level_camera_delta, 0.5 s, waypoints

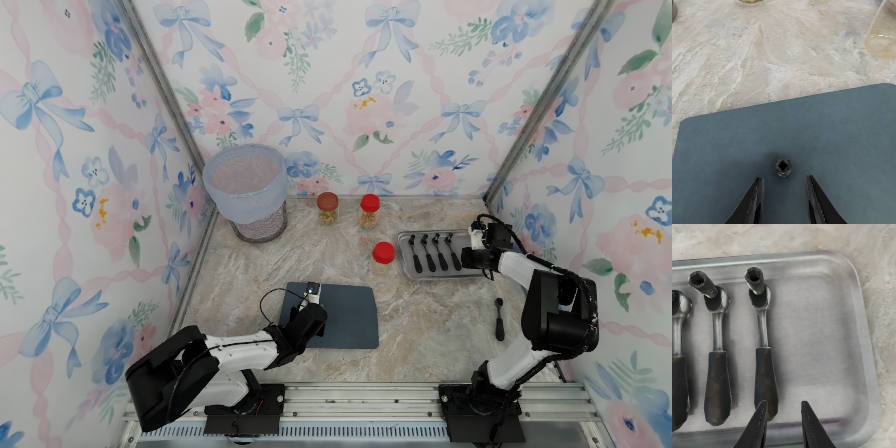R 453 833 526, 2 83 55, 100 0 -4, 25. L -58 847 356, 20 62 76, 97 0 -26, 30. Camera 901, 0 78 63, 100 -1 0

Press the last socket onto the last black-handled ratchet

R548502371501524500501 L500500500500500500499
